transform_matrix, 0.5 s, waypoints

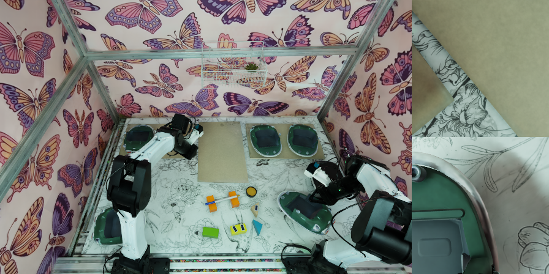R 219 -337 96, 8 44 -89, 56 -76 -33, 20. L 440 134 96, 31 -31 -90, -64 -77 5, 25. Camera -116 61 883, 63 1 -77, -1 -100 -2
right matrix: 0.827 0.557 0.078 0.219 0.472 -0.762 0.443 -0.337 0.306 -0.329 -0.893 0.096; gripper: 0.020
left matrix: 0.705 -0.636 0.314 0.440 -0.555 -0.770 -0.314 0.134 0.442 0.047 -0.896 0.096; gripper: 0.025

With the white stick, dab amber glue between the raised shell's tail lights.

right matrix: 0.941 0.330 0.079 0.216 0.265 -0.861 0.434 -0.324 0.212 -0.387 -0.898 0.109; gripper: 0.000
left matrix: 0.525 -0.791 0.315 0.381 -0.649 -0.612 -0.452 0.087 0.550 0.033 -0.835 0.110; gripper: 0.024
